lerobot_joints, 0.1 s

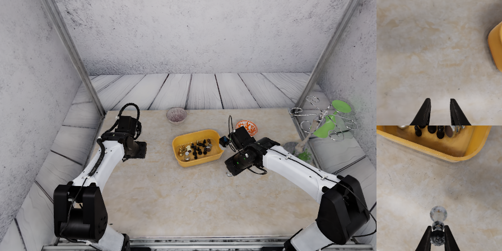R joints 31 91 70 -49 -1 -3, 307 -117 129, 29 19 -94, 56 -83 1, 18. L joints -5 89 70 -46 0 0, 370 278 144, 42 -3 -91, -7 -100 0, 24. Camera -122 55 887, 66 1 -76, 0 -100 -1
{"right_j1.pos": 31.4, "right_j2.pos": 91.4, "right_j3.pos": 70.1, "right_j4.pos": -49.5, "right_j5.pos": -1.3, "right_j6.pos": -2.6, "right_grip.pos": 19, "left_j1.pos": -4.6, "left_j2.pos": 89.2, "left_j3.pos": 70.2, "left_j4.pos": -46.0, "left_j5.pos": 0.1, "left_j6.pos": 0.1, "left_grip.pos": 25}

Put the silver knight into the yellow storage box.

{"right_j1.pos": 29.6, "right_j2.pos": 102.8, "right_j3.pos": 88.2, "right_j4.pos": -56.5, "right_j5.pos": -2.5, "right_j6.pos": -5.7, "right_grip.pos": 0, "left_j1.pos": -4.6, "left_j2.pos": 89.2, "left_j3.pos": 70.2, "left_j4.pos": -46.0, "left_j5.pos": 0.1, "left_j6.pos": 0.1, "left_grip.pos": 25}
